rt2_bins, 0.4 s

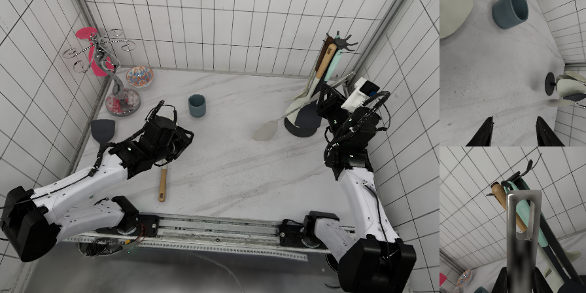R 353 -292 328, 99 15 4, 14 -83 -54, 22. L 252 126 161, 68 -40 -62, 33 -59 74, 44. Camera -190 8 867, 51 1 -86, 6 -100 3

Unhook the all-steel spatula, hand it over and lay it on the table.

0 134 170 113 175 138 110 255 134 109 138 102 105 150 133
